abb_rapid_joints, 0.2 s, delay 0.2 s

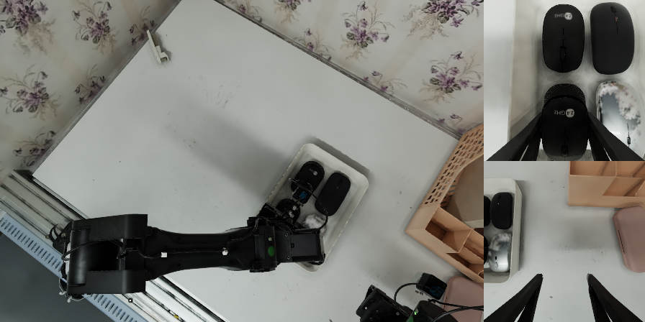R joints 8 68 44 -38 5 8, 284 -270 114, 49 0 -87, -1 -100 0, 64. L joints -53 119 79 -30 -23 -49, 321 -17 24, 49 -1 -87, -1 -100 0, 58. Camera 201 23 809, 22 15 -96, 55 -83 0
T_ROB_R: MoveAbsJ [8.2,68.4,44.4,-37.6,4.9,8.4], vmax, fine, tool0;
T_ROB_R: g_MoveTo 63.5;
T_ROB_L: MoveAbsJ [-53.5,119.3,78.9,-30.4,-22.9,-48.5], vmax, fine, tool0;
T_ROB_L: g_MoveTo 57.9;

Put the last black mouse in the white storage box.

T_ROB_R: g_MoveTo 62.7;
T_ROB_L: MoveAbsJ [-53.3,119.3,78.9,-30.3,-22.8,-48.5], vmax, fine, tool0;
T_ROB_L: g_MoveTo 72.9;
